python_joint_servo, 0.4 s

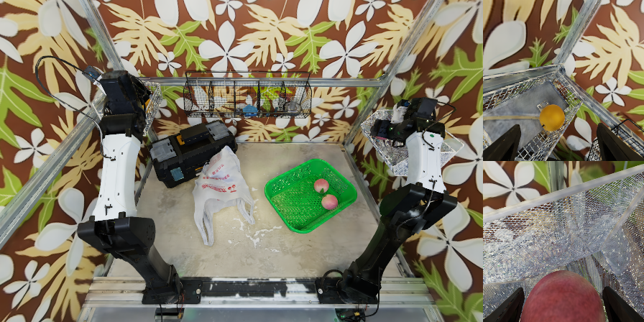R joints -24 124 136 -53 -4 -3, 529 -534 289, 71 -25 -66, -34 -94 0, 78. L joints 8 104 124 -29 -23 -32, 503 441 482, 85 51 -14, 51 -72 48, 76. Camera -50 65 802, 63 0 -77, 0 -100 0
right.servo_j([-0.421, 2.159, 2.367, -0.918, -0.063, -0.057])
right.gripper.move(0.078)
left.servo_j([0.136, 1.810, 2.157, -0.502, -0.397, -0.567])
left.gripper.move(0.076)

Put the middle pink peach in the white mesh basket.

right.servo_j([-0.385, 2.045, 2.350, -1.040, 0.017, -0.056])
